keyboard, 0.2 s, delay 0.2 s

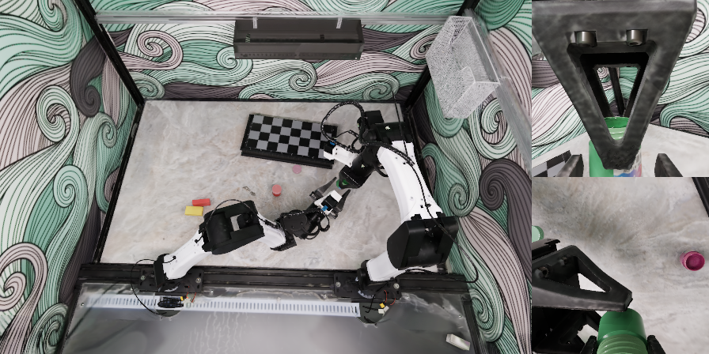R 220 792 399, -26 97 1, 63 16 76, 32. L 209 817 394, 69 -26 68, 72 23 -65, 48. Camera 995, -2 89 46, 100 2 0

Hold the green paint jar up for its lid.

R> x32 L> x1
